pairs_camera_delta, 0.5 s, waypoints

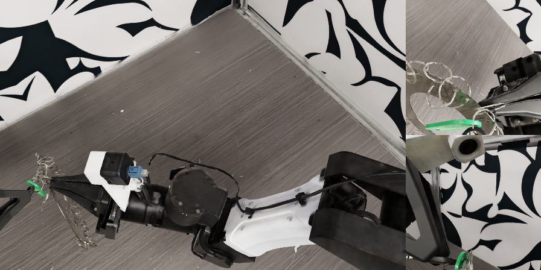R -192 67 557, -96 -24 -12, 15 -85 50, 2. L -242 82 530, 66 -25 71, 72 -3 -69, 17. Camera 753, 0 -50 -86

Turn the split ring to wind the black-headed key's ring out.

R: position x=-1 y=+1 z=+3 rotation rx=+0.1 ry=+0.1 rz=-0.9 grip=-2 | L: position x=+0 y=-16 z=-13 rotation rx=+8.3 ry=-4.4 rz=+18.4 grip=-16
